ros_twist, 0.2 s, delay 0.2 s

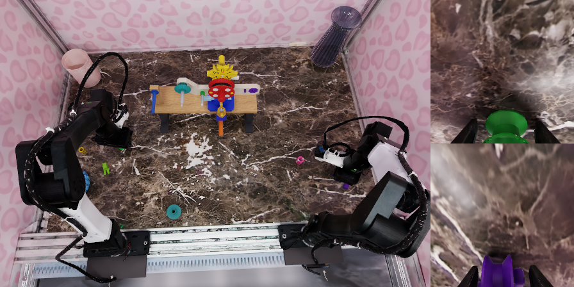R 196 -433 26, 0 -1 -100, 85 -53 0, 50. L 337 321 13, 1 0 -100, -20 -98 0, 54. Camera 5 -2 879, 34 -1 -94, -4 -100 0

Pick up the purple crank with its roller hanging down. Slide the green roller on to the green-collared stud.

right_twist: {linear: {x: 0.002, y: 0.004, z: 0.066}, angular: {x: -0.01, y: -0.01, z: 0.00}}
right_gripper: {position: 0.021}
left_twist: {linear: {x: -0.006, y: -0.006, z: 0.076}, angular: {x: 0.03, y: -0.08, z: -0.01}}
left_gripper: {position: 0.025}
